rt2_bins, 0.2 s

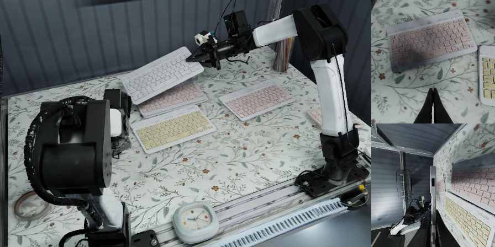R 477 -79 170, 21 94 -25, 7 -27 -96, 6. L 293 260 55, 56 15 -82, 22 -98 -3, 0. Camera -378 298 712, 69 -29 -66, -38 -92 0

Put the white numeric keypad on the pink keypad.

0 156 118 117 130 128 125 255 145 125 125 128 128 121 255
